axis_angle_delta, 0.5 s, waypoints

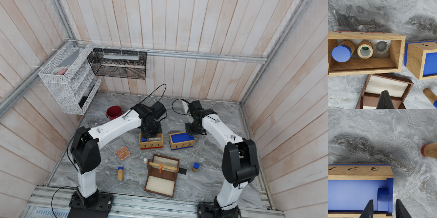R 373 -173 116, 24 7 -97, 26 -97 0, 28. L 311 33 150, 14 -16 -98, 25 -95 19, 0. Camera -106 -41 880, 64 4 -77, 9 -100 2

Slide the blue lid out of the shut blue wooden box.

right position: -0.5 0.0 -2.0; rotation: -0.34 0.93 0.17 3.0; gripper: 2.7
left position: 0.0 0.0 -0.1; rotation: 0.64 0.77 0.00 0.1
